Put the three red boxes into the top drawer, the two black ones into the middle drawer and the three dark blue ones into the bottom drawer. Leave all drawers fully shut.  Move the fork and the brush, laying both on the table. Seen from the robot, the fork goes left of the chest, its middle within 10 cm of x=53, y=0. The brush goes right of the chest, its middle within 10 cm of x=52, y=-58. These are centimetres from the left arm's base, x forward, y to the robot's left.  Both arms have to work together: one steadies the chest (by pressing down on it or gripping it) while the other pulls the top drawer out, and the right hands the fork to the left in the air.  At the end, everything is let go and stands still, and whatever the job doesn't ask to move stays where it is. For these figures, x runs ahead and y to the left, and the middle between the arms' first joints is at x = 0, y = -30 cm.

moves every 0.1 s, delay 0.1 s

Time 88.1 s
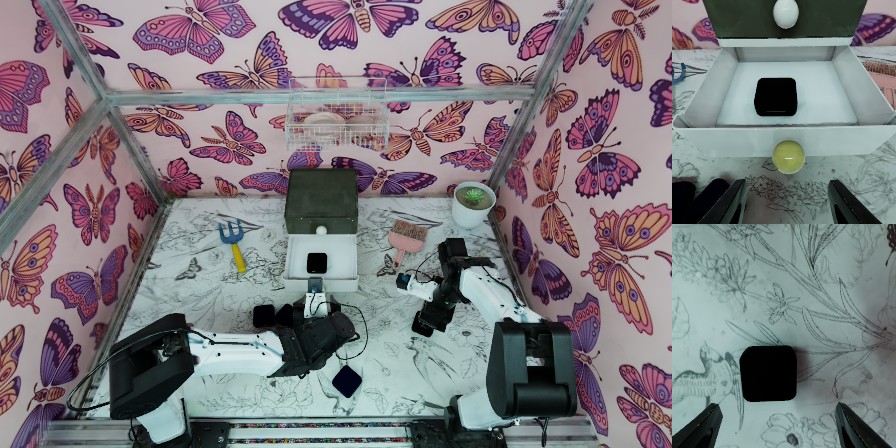C551 R558710348484598512543496590082 L487697352500541591600501499057

R497500493498499503500
R497500493498499503500
R497500494498499503500
R497498496
R498498499
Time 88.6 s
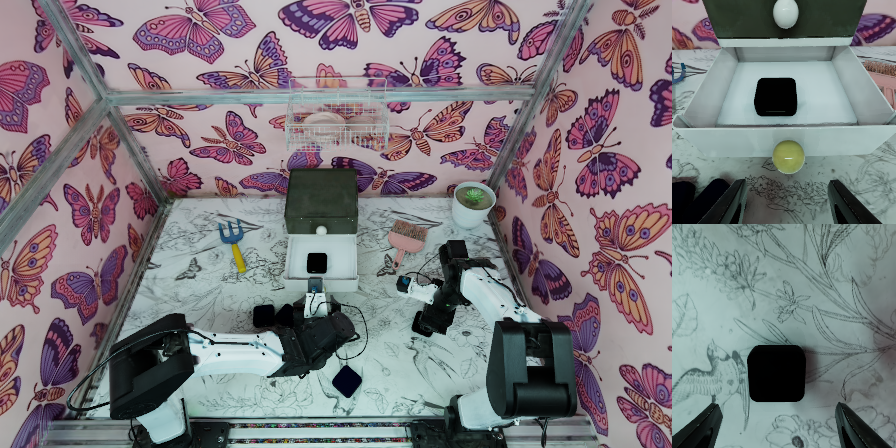C551 R558711346482598509541499591082 L487697352500541591600501499057

R499498500
R500498501
R500498501
R500498501
R501499501
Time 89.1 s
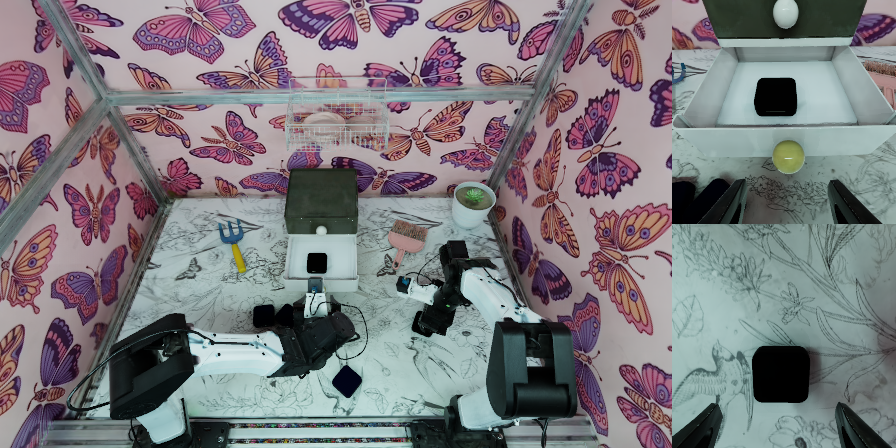C551 R558711346481598509541500591082 L487697352500541591600501499057

R501499501
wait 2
R500507507503501500500
R499514513504501500500
R496526515505501500500
R494535515504501500500
R494540509
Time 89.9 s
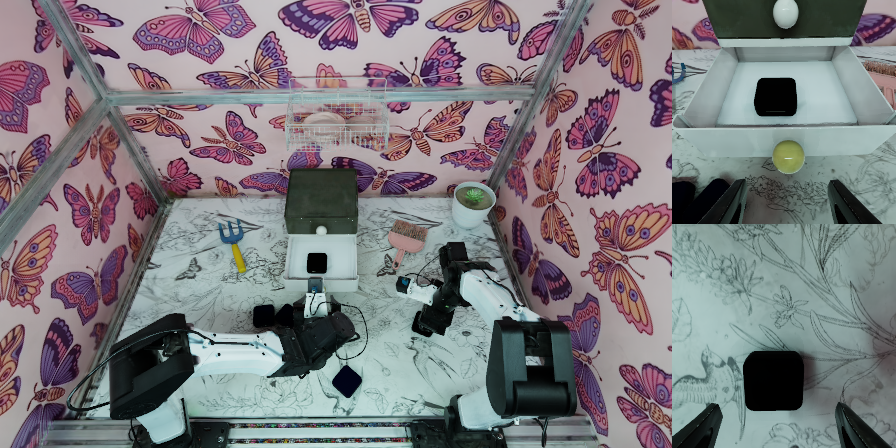C551 R558716348481597512541497591082 L487697352500541591600501499057

R494537507501501500500
R496528505500501500500
R497521504
R497514503
R497511501499501500500
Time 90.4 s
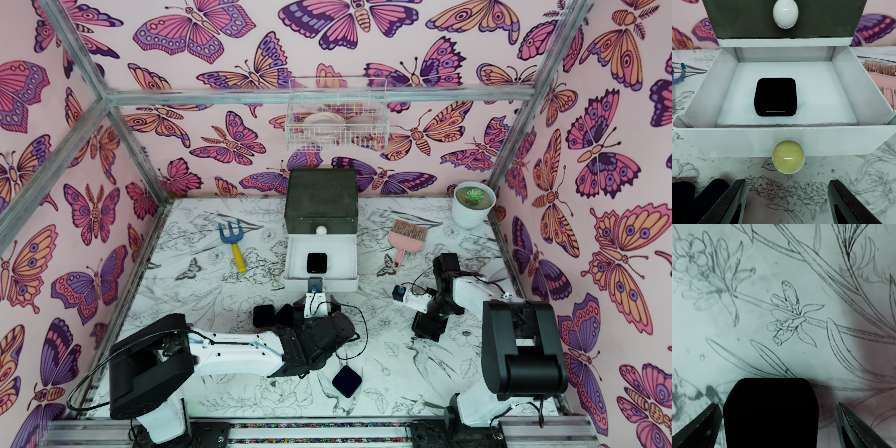C551 R557725348481598511541498591082 L487697352501541591600501499057

R497511500
R497513499
R497512499499501499460
R497510498498501499460
R499509499499501499460
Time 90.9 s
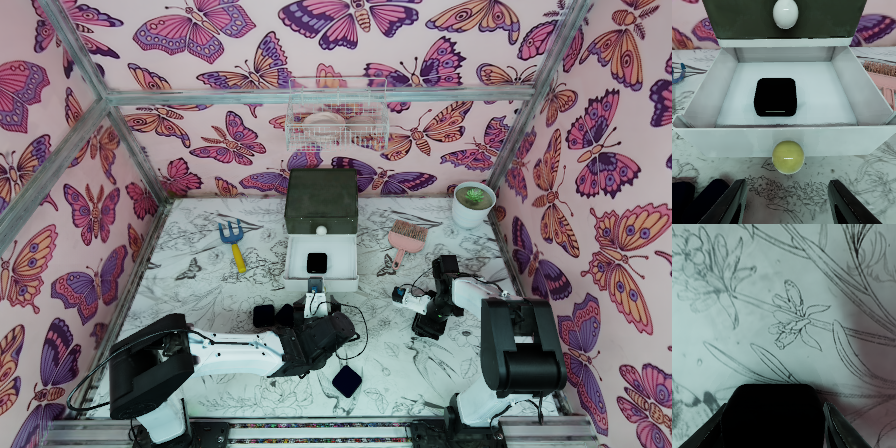C551 R556726347480598509542500591057 L487697352501541591600501499057

R500509499499501499460
R502501495498500499460
R503493492497500499460
R504482491497500499490
R504471492497500499490
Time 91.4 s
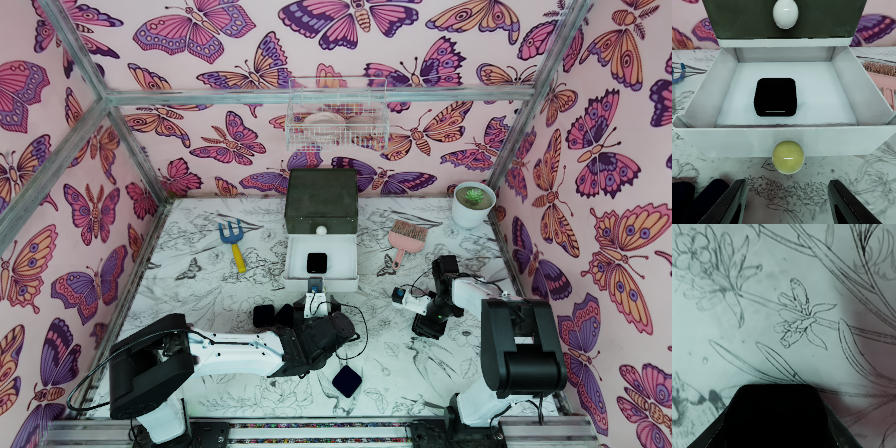C551 R556726345480598508541501591057 L487697352501541591600501499057

R504469501500500499490
R504474506503500499490
R502486503
R502494500
R501497502
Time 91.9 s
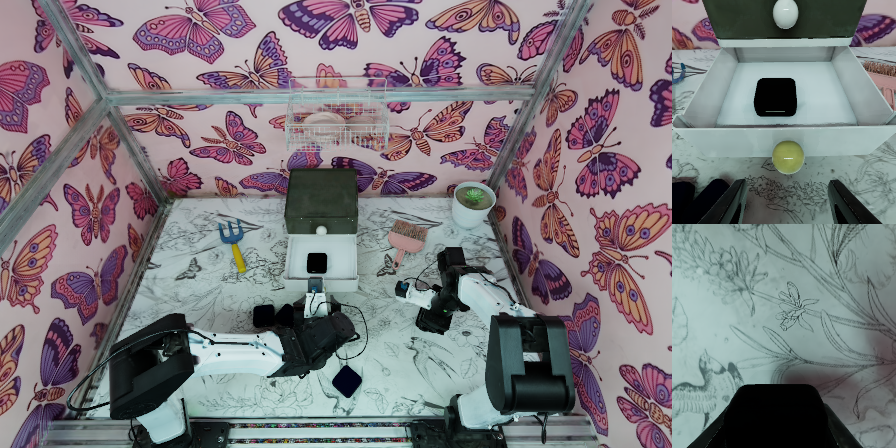C551 R557717346480598510542499591057 L487697352501541591600501499057

R501497503
R501497504
R501497505
R501497505
R501498503
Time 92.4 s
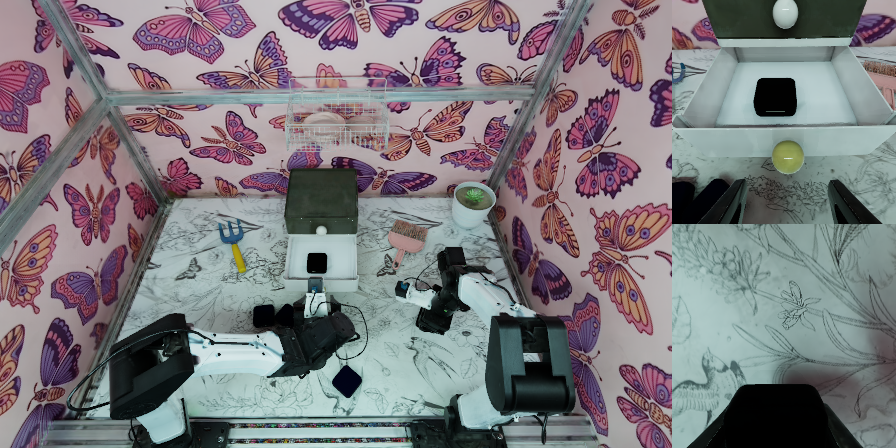C551 R557716346480598510541499591057 L488697352501541591600501499057

hold
hold
hold
R500493496497499499490
R498486491496497500490
R488472496497496501490
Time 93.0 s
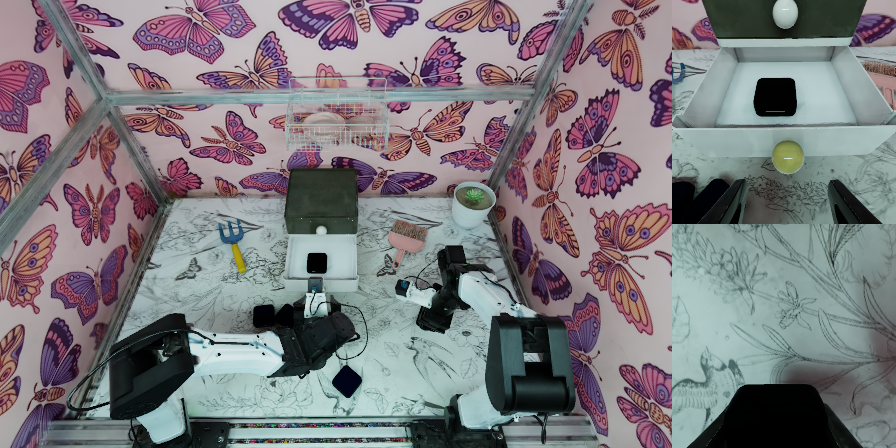C551 R558714346481598509541500591057 L488697352501541591600501499057

R478462500498495502490
R462461512500494502490
R451466520501494503490
R443473525501494502490
R440480528500494502490
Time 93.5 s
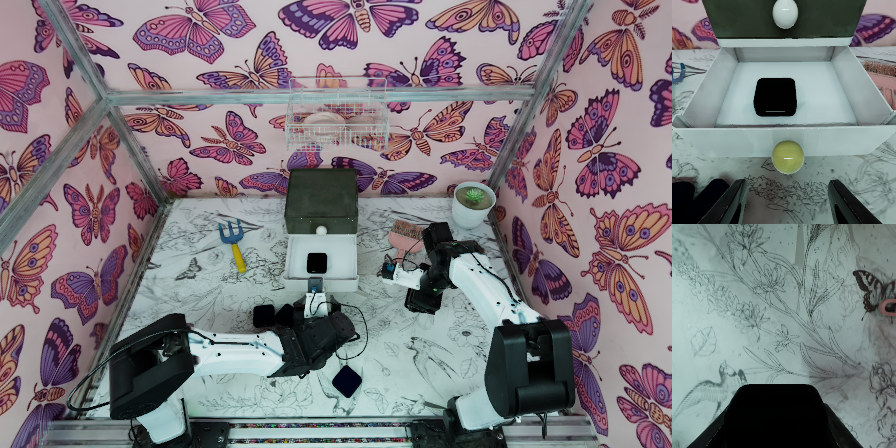C551 R543698354478597513530494595057 L488697352501541591600501499057

R439481529501494502490
R440480529502494502490
R440479529502493501490
R439480528502492501490
R443486524499491500490
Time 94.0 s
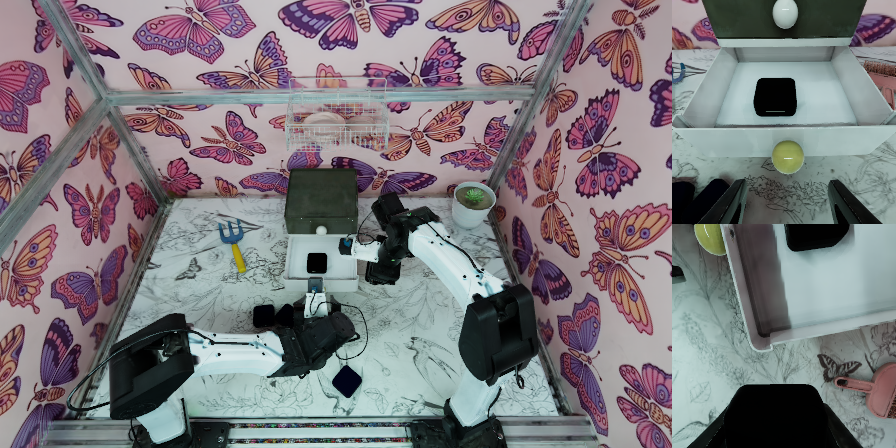C551 R517686368473595516515488598057 L488697352501541591600501499057

R447492520496491499490
R459509515491491495490
R469525509486490491490
R482544505486492490490
R489555504487494490490
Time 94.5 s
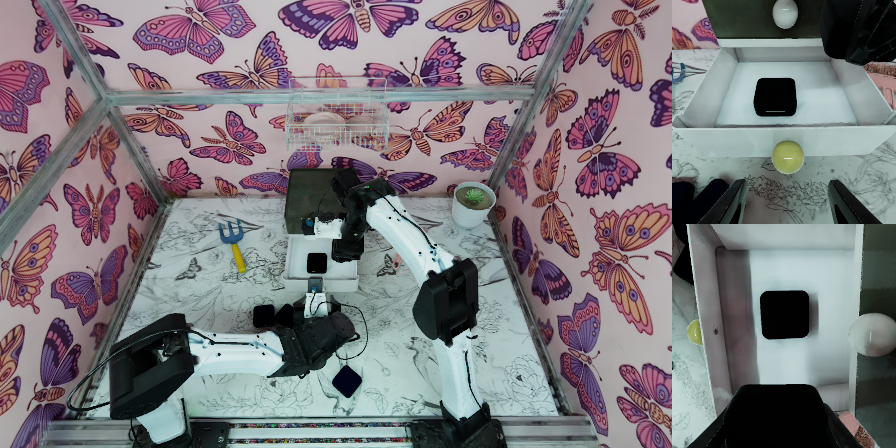C551 R500684378473596511504490599057 L488697352501541591600501499057

R494554502493496494490
R492546506499498499490
R494539502501498500490
R494532502502499501490
R494519502503499501490
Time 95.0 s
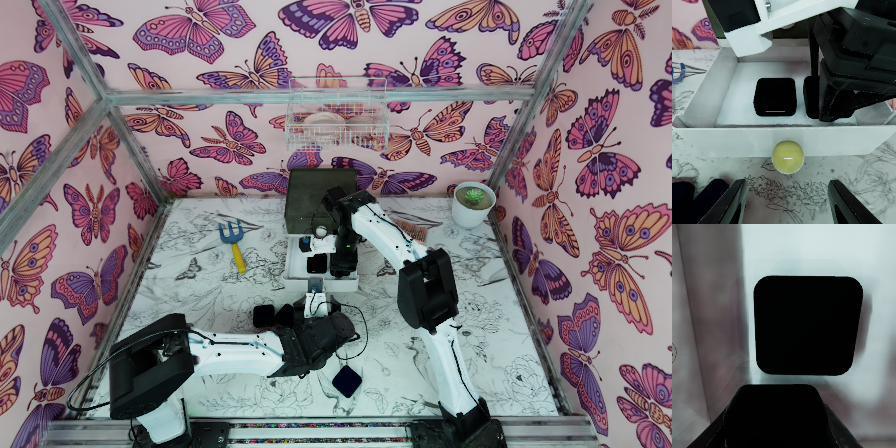C551 R500705377481598498501502600057 L488697352501541591600501499057

R495510501502499501490
R496507499501499501514
R496507498500499501513
R497506498500499501511
R498505498
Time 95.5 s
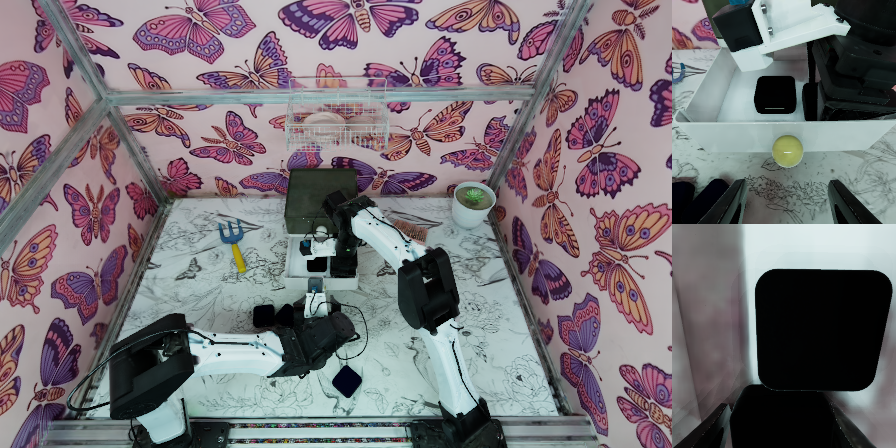C551 R499706378481598500501500600068 L488697352501541591600501499057

R500498497499500500500
R503491496498500500500
R503481495497501500500
R503472495
R502466496498502503500 L500500500501500499500
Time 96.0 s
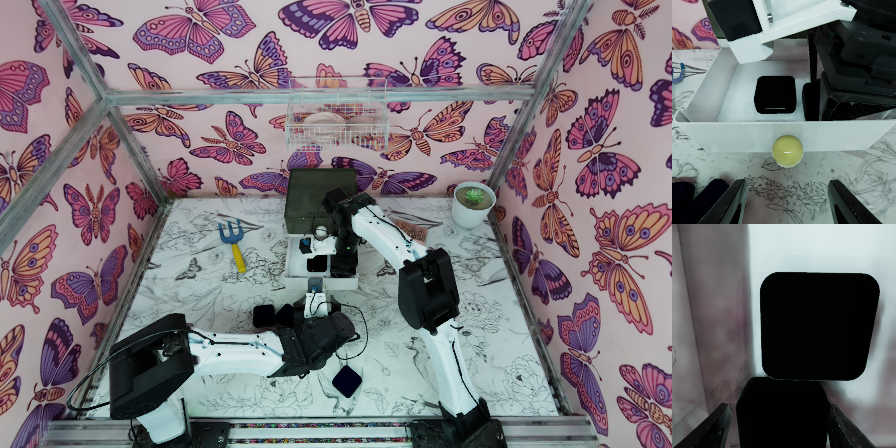C551 R499700378480598501500499600068 L488697352501541591600501499057

R504466496499503505500 L500499500
R511468496500506511500 L502501507501501498500
R517467497503509518500 L504503513
R529467494505514524506 L505506524500502499500
R534468494508517528506 L505508535500503500500
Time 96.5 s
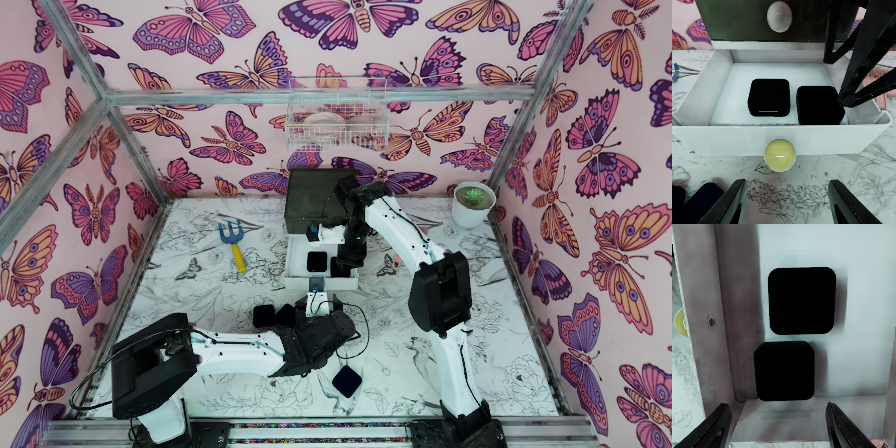C551 R507690376471596503508500600070 L489698354503541591600499498057

R528476491510519530507 L505505548501503500500
R518484489511520530500 L506502555502504500500
R503494481512520530505 L505499559501504501500
R493499476513520530500 L504497560501503501500
R488503470514521530505 L502495560
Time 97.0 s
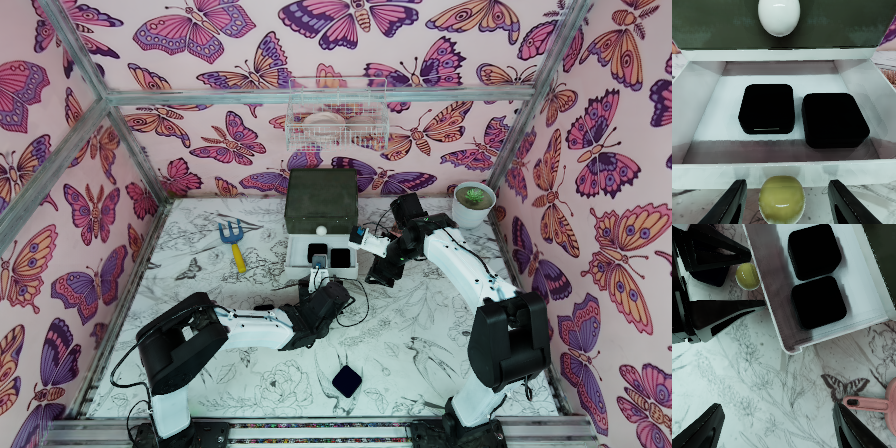C551 R521687365450585520534498594079 L489702372502541591600500498057

R488502469515522530500 L501496558
R488503469515520527505 L500498550500502501500
R487503469514518525500 L498500543
R489502478511513519500 L498500530500501502500
R492502485508509513500 L497501522499500502500
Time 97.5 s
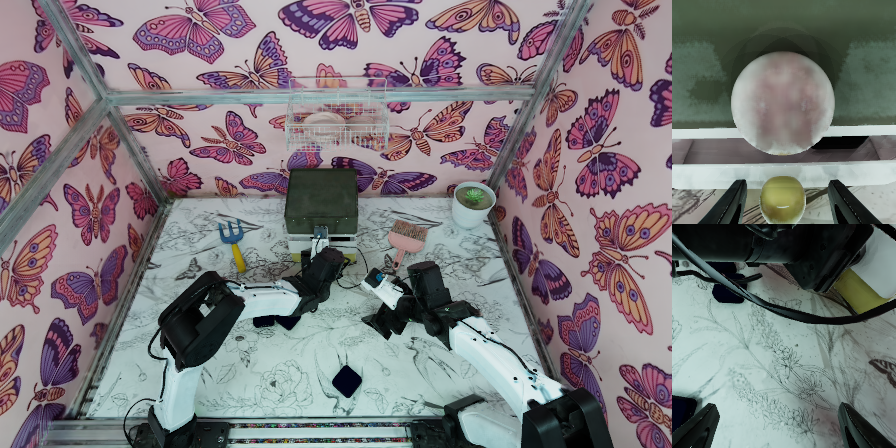C551 R520697342437565543556500583086 L489701394502541591600500498057

R494498497506505508500 L497501514
R495499500504502505500 L497501511
R496498503503501503500 L496501508
R497499503502501503500 L495501508
R497499502502501503500 L496497498501499499500
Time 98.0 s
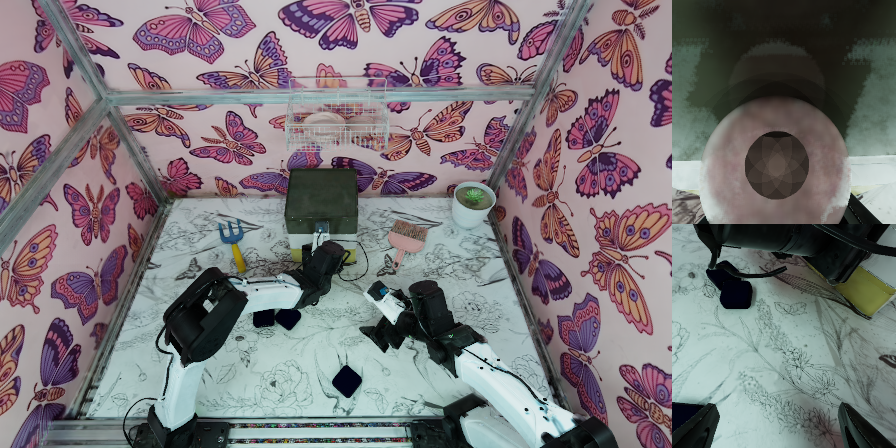C551 R520697340436561546558500581086 L489701396501542591600501498057

R497499502502501503500 L496494489501497498500
R497498504503501503500 L493488476501497498500
R497497505503502503500 L489481464502498498500
R490495509504503503500 L477471461504500497500
R484495513505505504500 L465465465506501496500
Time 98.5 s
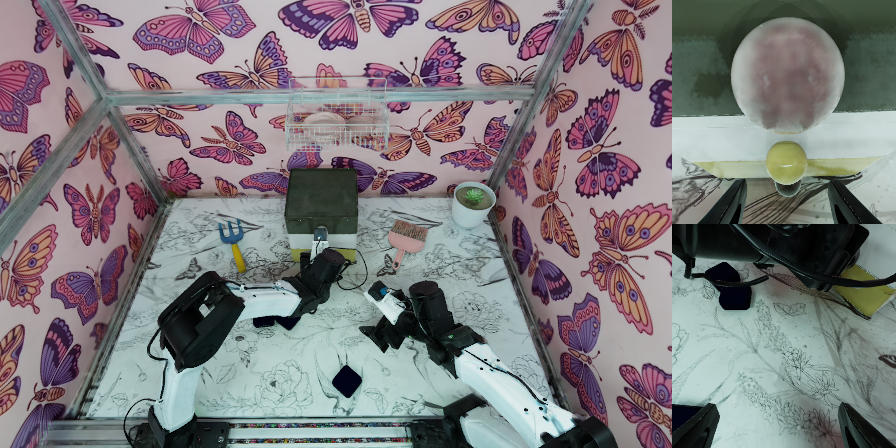C551 R519697340436561547559500581086 L488702388501543590600502498057

R467499517506505505500 L444471476507501496500
R455501521506507506500 L431480485507502496500
R441506520504506506500 L422488491506503498500
R435505521505507506500 L422490491506504498500
R430501524506506507500 L427490490507506499500
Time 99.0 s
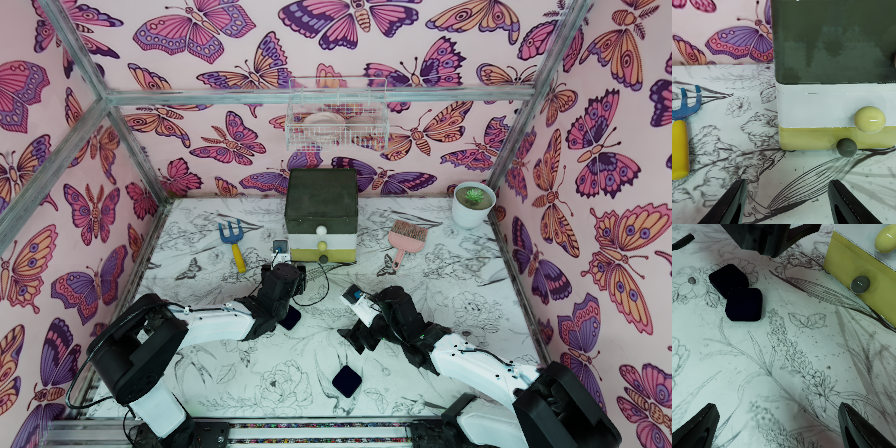C551 R502706341437563545558500582086 L458698377501541591600501499057

R428499525506506508500 L429490489507508499500
R432499523505505507500 L432491490507507499500
R437502519504504506500 L437492489506507500500
R451500514504503505500 L452493491505504500500
R464501510503502504500 L464494493504502500500
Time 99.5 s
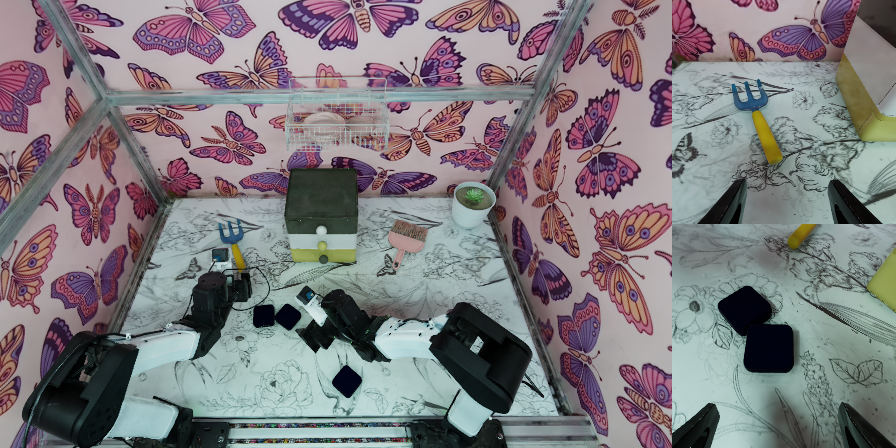C551 R476711345436562545557499582086 L425698373498539592600500502057

R480498507502502504500 L483494496504502500500
R488496507502502504500 L495495497503503500500
R492495506502502504500 L501494498503503500500
R492494505502501504500 L501493498504502500500
R492495505502501504500 L499493498504502500500
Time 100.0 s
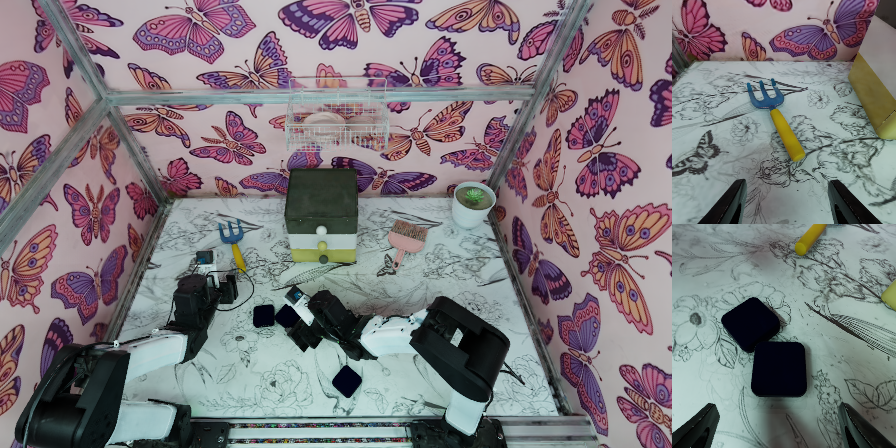C551 R473712346436562545558499582086 L422699372499539592600500501057

R492495505502501504500 L499493498504502500500
R493495504502501503500 L499494498
R496496503 L500495499
R498497501 L500498500
hold
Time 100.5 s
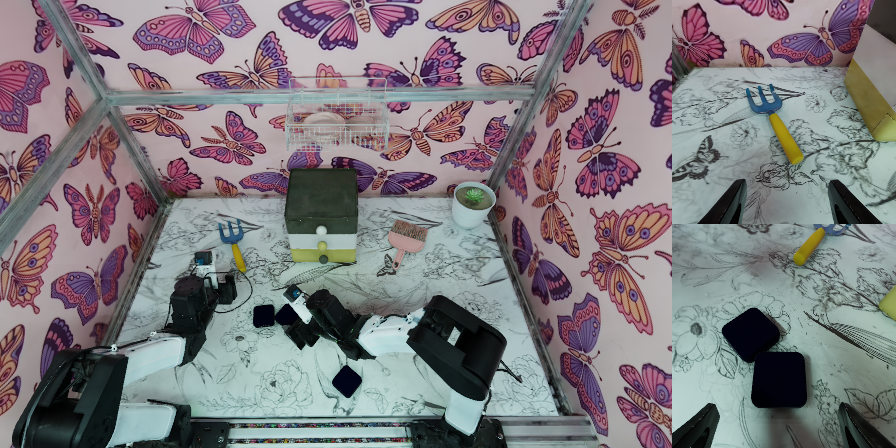C551 R471711347435559547558500581086 L422697372501535594600500499057

hold
L499502499
R500502499 L499502499
R500502499 L500502500
hold
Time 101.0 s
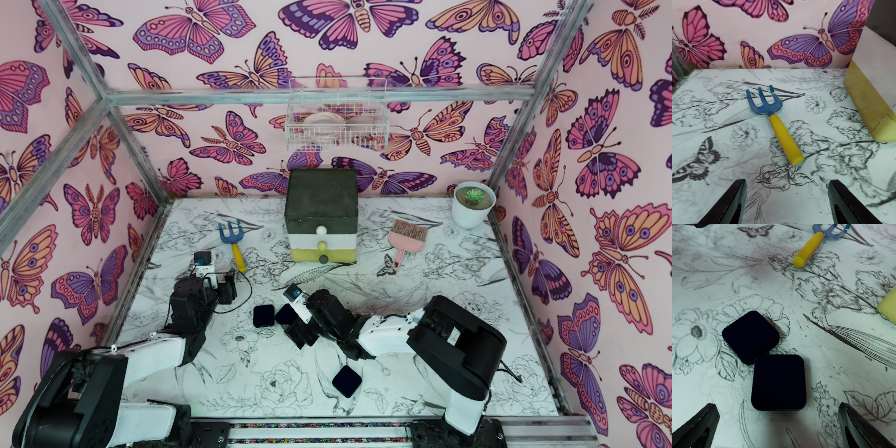C551 R471711347435559548558499581086 L422697372501535594600500499057

hold
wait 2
R498503502501500501500
R495506505501499502500
R491516508502499503500
R489523510502498503500
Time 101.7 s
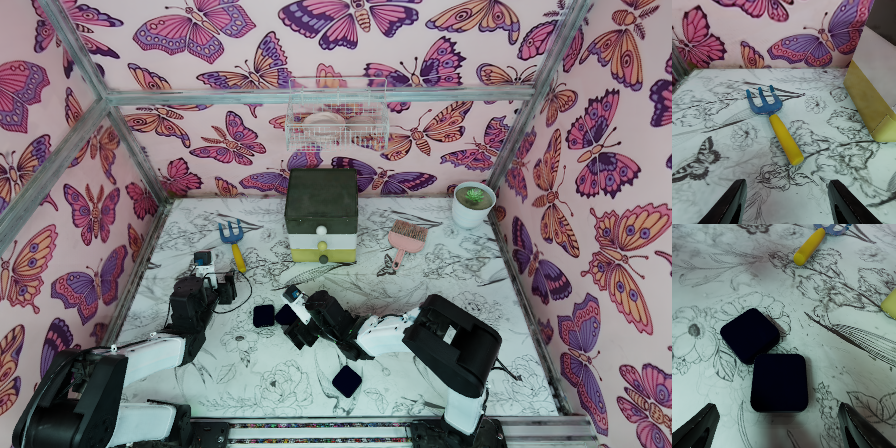C551 R470714348435559547558499581086 L422697372501535594600500499057

R489525511502498503500
R490522510502499502500
R491513508502498502500
R493507507502498502500
R496502505
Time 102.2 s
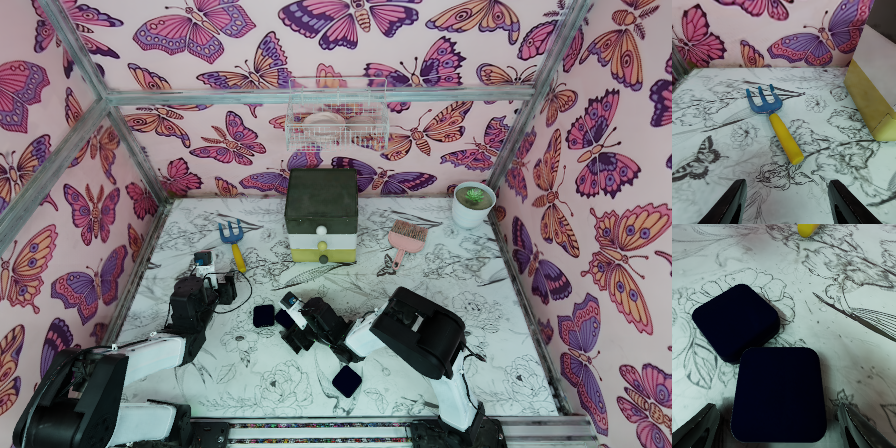C551 R467725350435559547558500581086 L422697372501535594600500499057

R499503503
R502507501
R503510500
R504510500499499498460
R506511499499499497460
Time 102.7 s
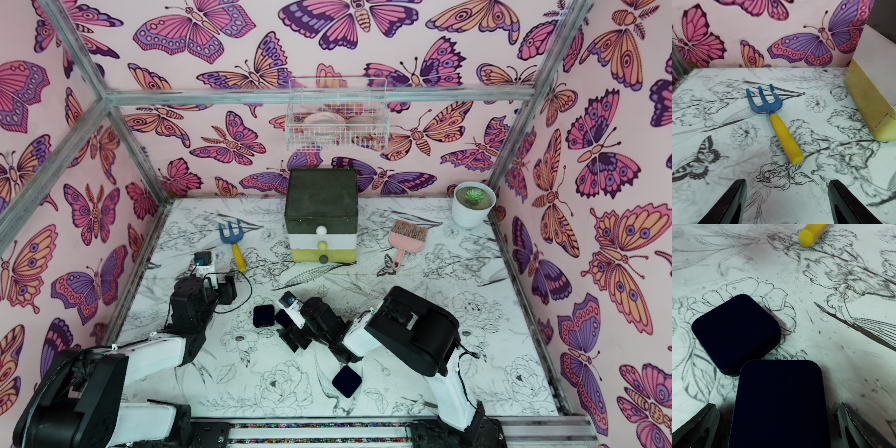C551 R465725350433557547558500582077 L422697372501535594600500499057

R507511498498499496460
R507512497498499496460
R510507497497500495460
R512502496497500494460
R519491498496503493490 L499499500500499500500
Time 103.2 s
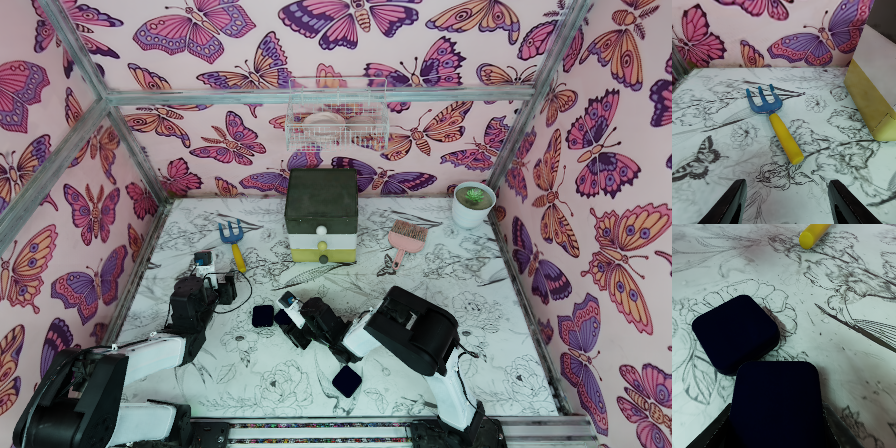C551 R465725350433557547558500582058 L422697372501535594600500499057

R525480499496505493490 L498498500
R538470506497512495490 L503499502501497499500
R549465513499518498490 L509499504502495499500
R566473519499525498490 L527502508503493498500
R576480522498530498490 L541503512504492498500
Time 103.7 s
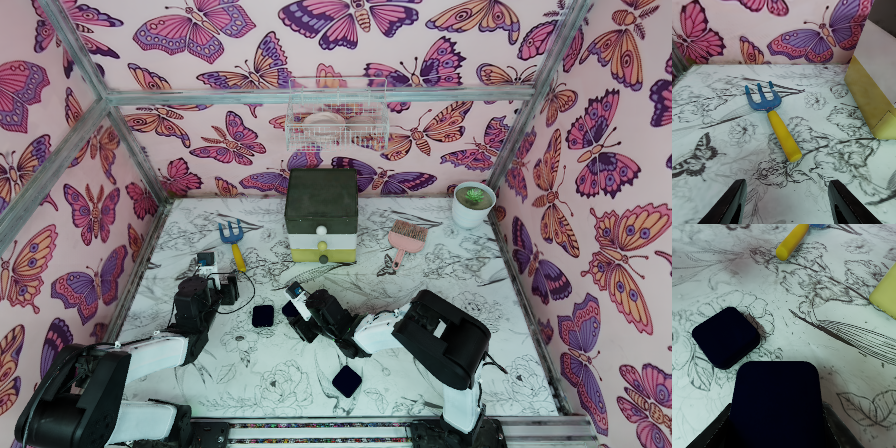C551 R474714352439559553566499575058 L424699372500537593600500500057

R582486522498532498490 L555505514504493498500
R583487520497533498490 L560506515504492497500
R583487519498532498490 L563509514504492498500
R582486518498532498490 L564512514503493498500
R582487517498532498490 L564514512502493499500
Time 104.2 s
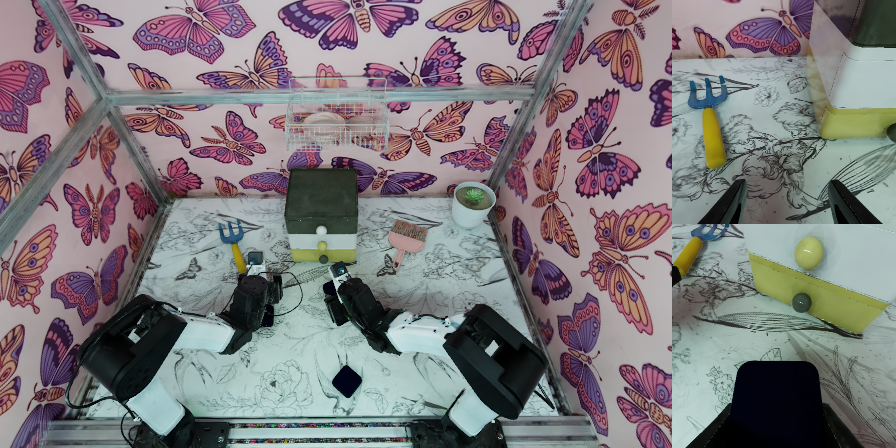C551 R502706362464559572589500545058 L453706377501538593600501498057

R581487515497531498490 L565515512501494499500
R576488513497529498490 L561516510500495500500
R571489512498527498490 L557519508499496501500
R553489510499520499490 L540517505499497502500
R537486509501514500490 L529513503499498502500
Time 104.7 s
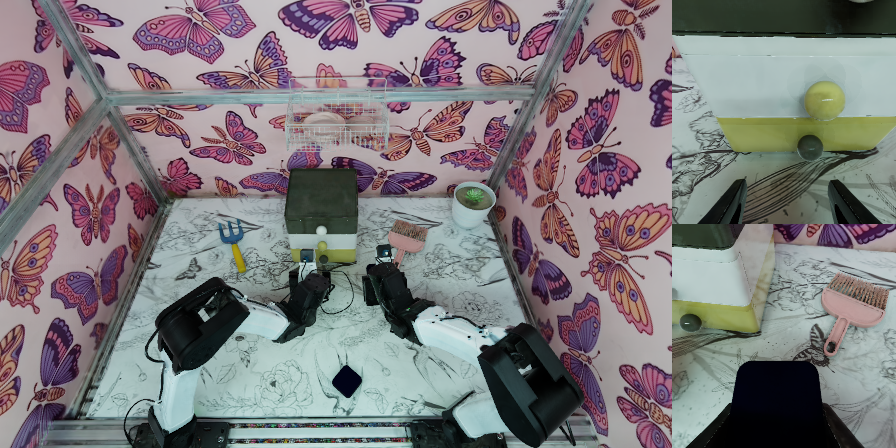C551 R529700370493560580600499509058 L484710383503535594600498498057

R520486505502508500490 L511509501499497502500
R511487502502504500490 L501506500499497502500
R508490500502503500490 L496506498499497502500
R507491500502503500490 L495507497499498503500
R507491501502503500490 L496506498499498502500
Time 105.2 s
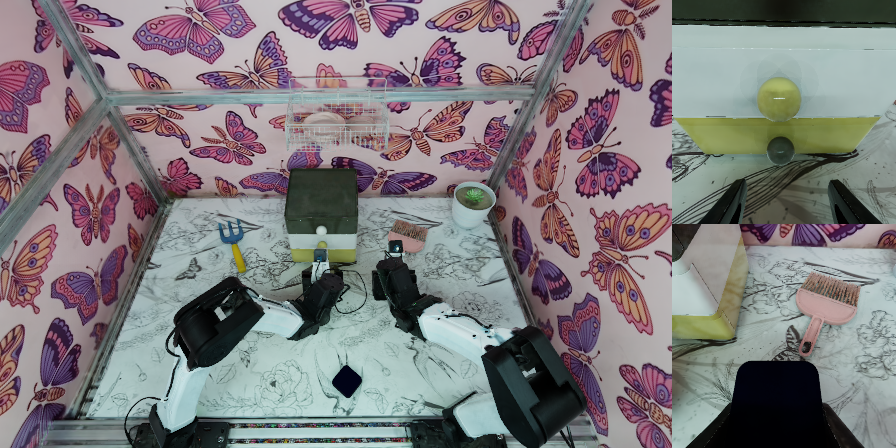C551 R535699372499560580600499502058 L489712384503535594600498498057

R507490501502502500490 L496507498499498502500
R506491501 L497507497499498502500
R504494501 L498506498
R502498500 L499503498
hold
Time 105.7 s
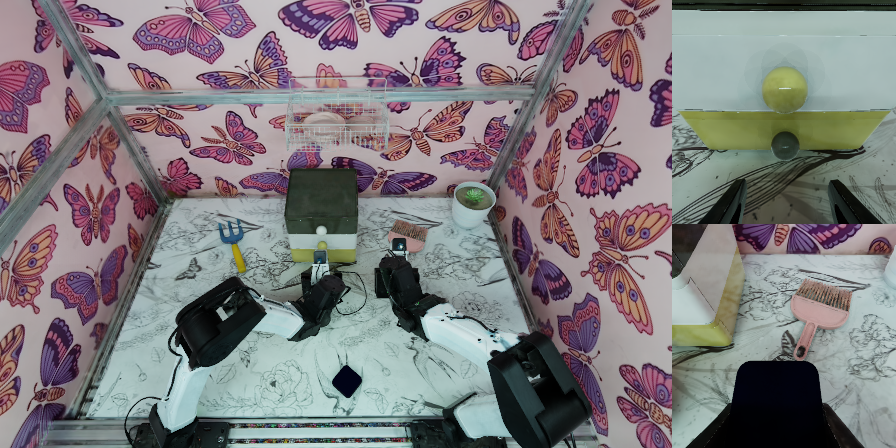C551 R536697372501559581600500500058 L489713383500536593600500500057

hold
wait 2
L500501508500501500500
L499502516500502501500
L500505526
L502506533501502500500
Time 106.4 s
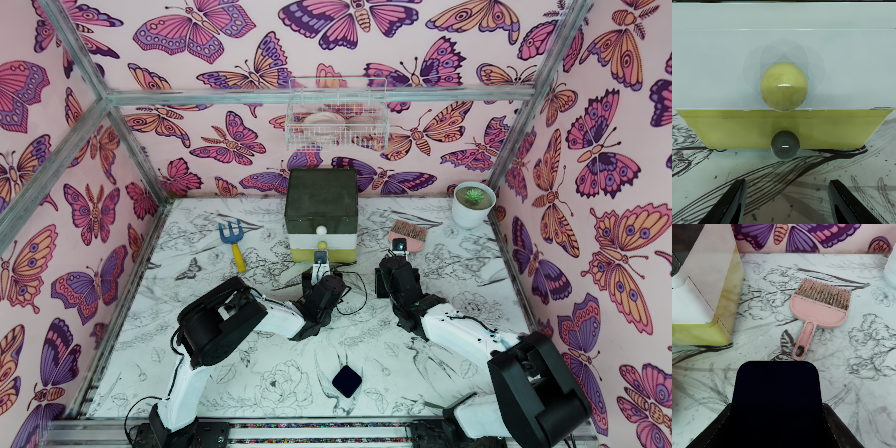C551 R537697372501559581600499499058 L489715385500536593600501500057

L501505533
L502504529501502499500
L503501521502503498500
L503498517502502498500
L503497511502502498460
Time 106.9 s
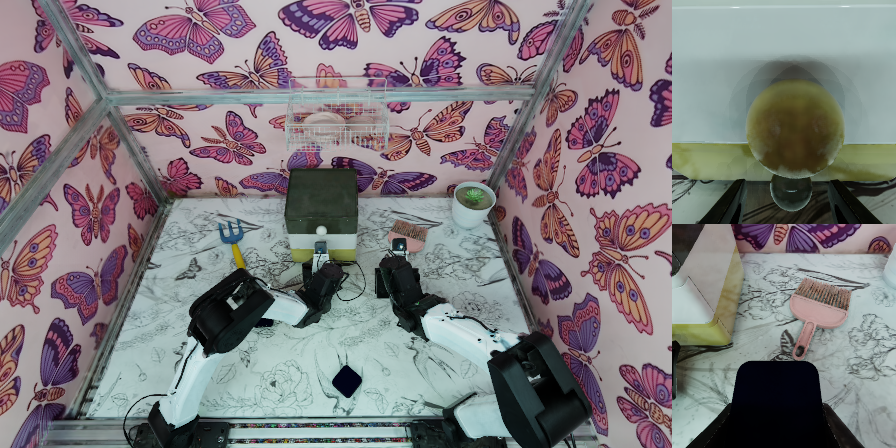C551 R537697372501559581600499499058 L488718394499536593600501501057

L503495508502502499460
L502495506502502499462
L501495505501501499472
L502496505501501499472
L502496505501501499472
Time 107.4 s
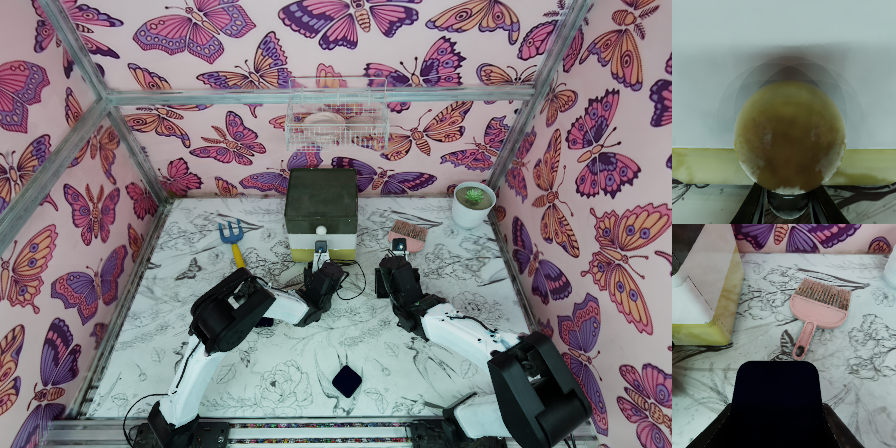C551 R537697372501559581600499500058 L488718395499536593600501501029

L501494497502500498490
L500492489502499498490
L498492478502498497490
L496491467503497497490
L495492455502496497490
L494492449502496496490
L492495444501496498490
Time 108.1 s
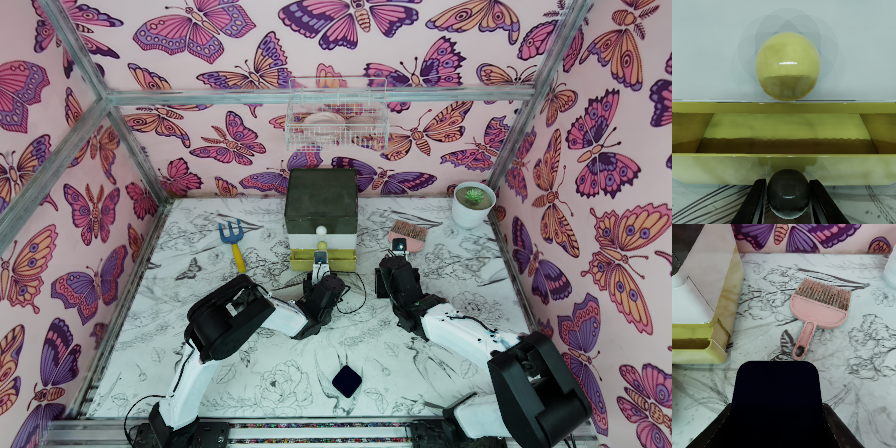C551 R537697372501559581600499500058 L488718384499536593600501501029

L490497443501496499490
L490497446500497499490
L490497449
L492497460500498500490
L493496469
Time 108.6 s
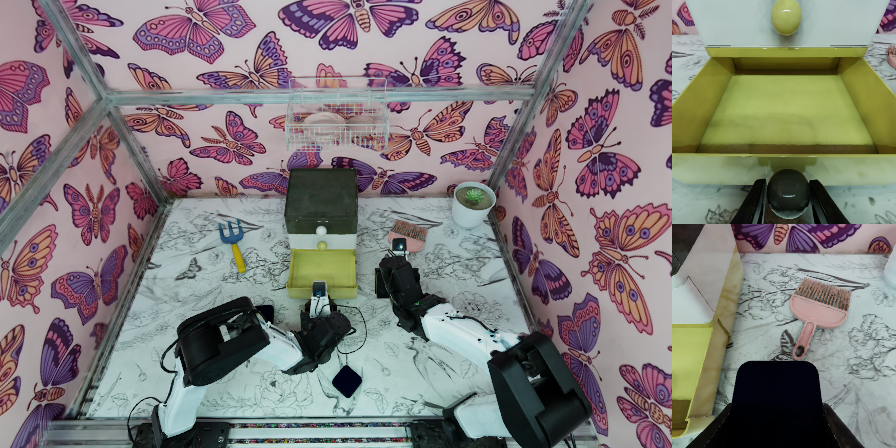C551 R537697372501559581600499500058 L488719361499536593600501501029

L494496482500499500490
L495496489
L495495495500500500524
L495495497500500500524
L496496498500500500521
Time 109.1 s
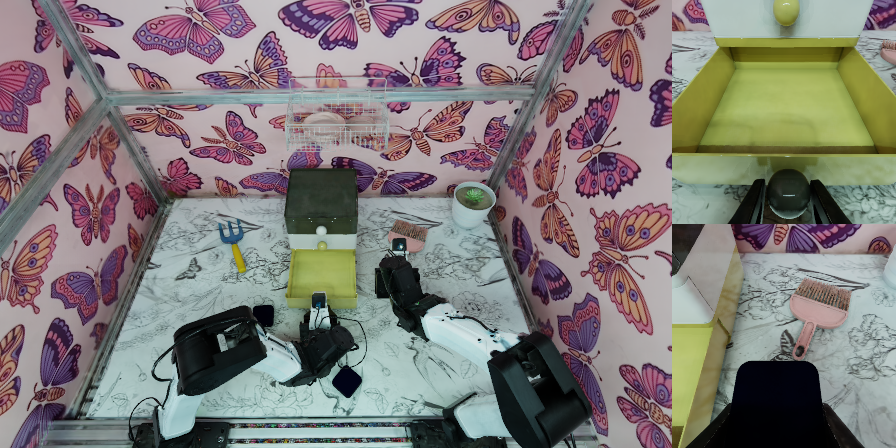C551 R537697372501559581600499500058 L488719355499536593600501501041

L497495499
L499493494499501500500
L502493490499502500500
L502492480495511500500
L500492471491519501500
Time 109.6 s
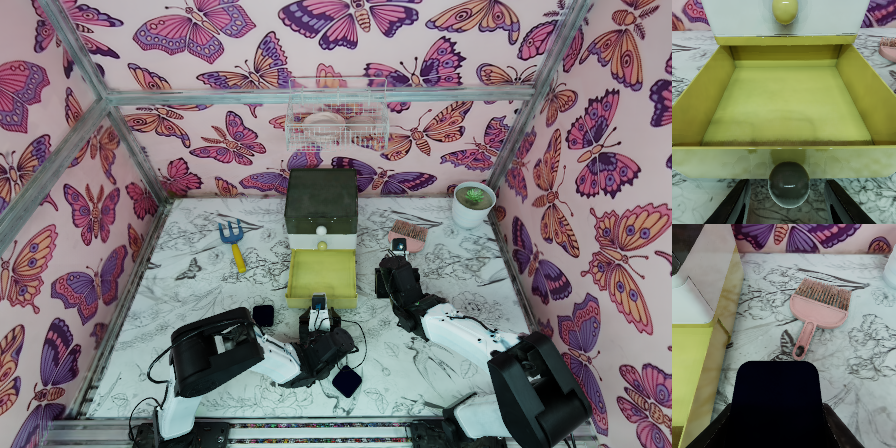C551 R537697372501559581600499500058 L488718353500537593600501499051

L490495465484532504507
R500500500500501501490 L488496463480543506507
R495501502500502501490 L478503461476550510510
R489502503501503501490 L471508460475554513507
R473505506501504501490 L469510461475557515509
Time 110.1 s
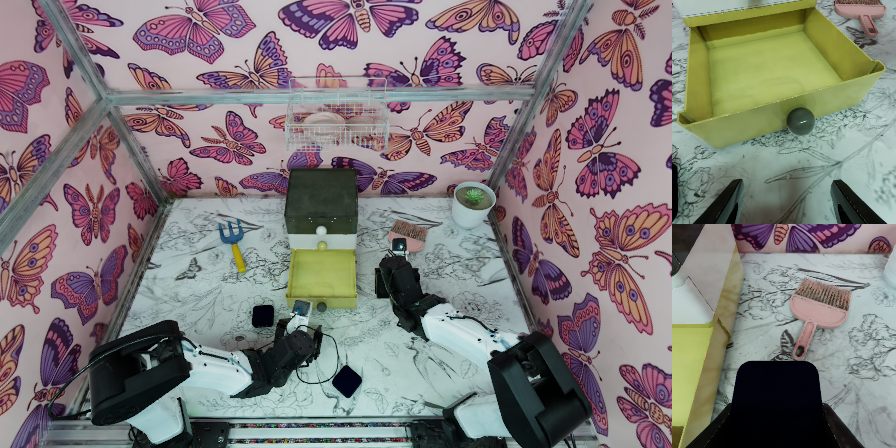C551 R536697372501559581600499499058 L476714341533557575591501459064

R457508509501504501490 L468511460476559516506
R443509512501504501490 L467509471479559517508
R438508513502505501490 L467506478480559517506
R437509513502505501490 L470497492483557516509
R437512511501505500490 L470493498486556516506
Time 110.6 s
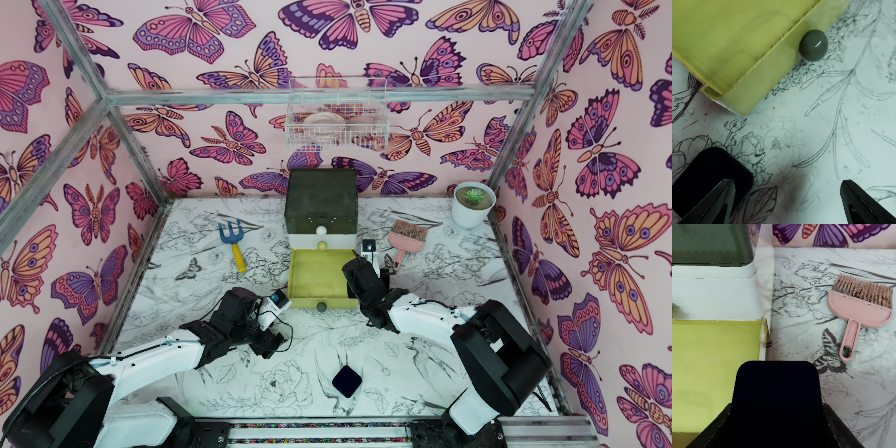C551 R516701374499559580600500501058 L459715341547579539562502422076

R443514509500504499490 L470495501488550516507
R447515507499504498490 L470496503490545515505
R460513505499503497490 L480494505494532509505
R470511503499502497490 L488493509497520504500
R487509500499503497490 L495495502498512501500
